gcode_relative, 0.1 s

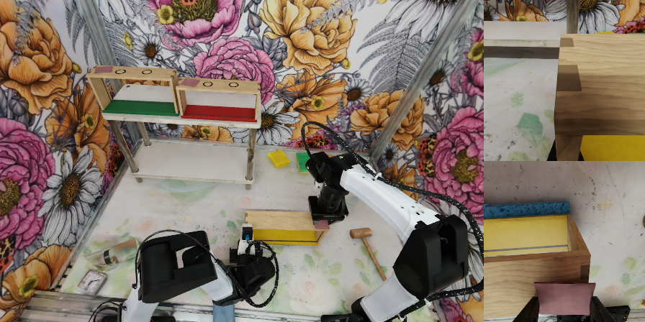R 259 -229 140, -4 -9 -100, -5 -99 9, 44. L 259 8 52, 98 -1 -19, -2 -100 -1, 7. Camera -113 50 790, 69 -3 -72, -1 -100 4

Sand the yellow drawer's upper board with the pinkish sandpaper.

T1 G91 G1 X3.3 Y9.2 Z4.1 A1.7 B-1.1 C-0.1 S32.4
T2 G91 G1 X0.0 Y0.0 Z0.0 A0.0 B0.0 C0.0 S0.0
